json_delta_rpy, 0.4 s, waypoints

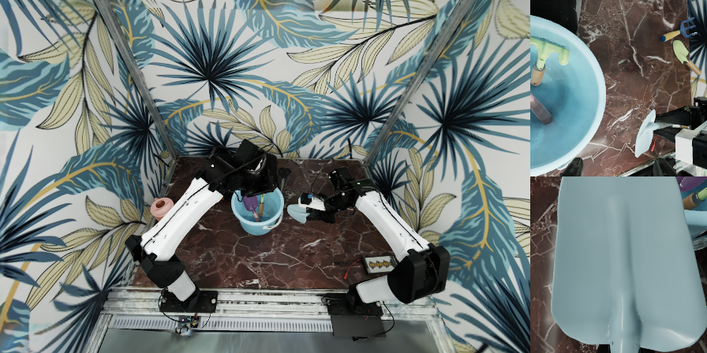R 264 -133 199, 2 60 -80, 100 -2 1, 18. L 293 30 339, 39 -49 -78, -8 -86 50, 48. Camera -97 47 886, 62 -1 -78, 1 -100 3

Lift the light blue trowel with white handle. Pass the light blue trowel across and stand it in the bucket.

{"right": {"position": {"x": 5.7, "y": 11.5, "z": 30.6}, "rotation": {"roll": 7.0, "pitch": 0.8, "yaw": -1.9}, "grip": 0.00}, "left": {"position": {"x": -20.1, "y": -15.7, "z": 1.8}, "rotation": {"roll": -5.0, "pitch": 3.3, "yaw": 1.7}}}
